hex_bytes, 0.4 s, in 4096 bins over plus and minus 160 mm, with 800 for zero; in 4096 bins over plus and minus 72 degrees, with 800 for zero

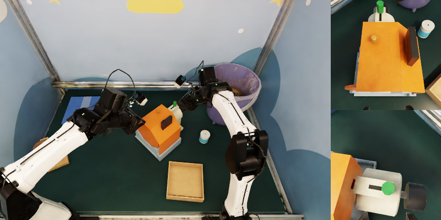R 89 655 603, -56 72 41, 59 0 81, 34. L -91 608 460, 53 67 52, 71 -1 -71, 33. Camera 882, 1 76 64, 100 -2 0

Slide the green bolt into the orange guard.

7FC8078077FC7FE801A3374E74E78A7F77DD80DA18
